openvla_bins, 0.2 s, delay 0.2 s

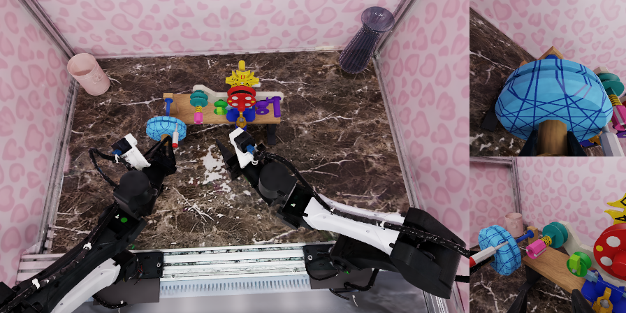R -20 -44 696, -61 -72 34, 79 -58 20, 41. L -186 -38 748, 18 -84 51, 72 -24 -65, 24. Camera 879, 0 -34 -94

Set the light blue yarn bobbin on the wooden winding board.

128 128 128 128 128 128 110 129 124 129 128 128 128 28
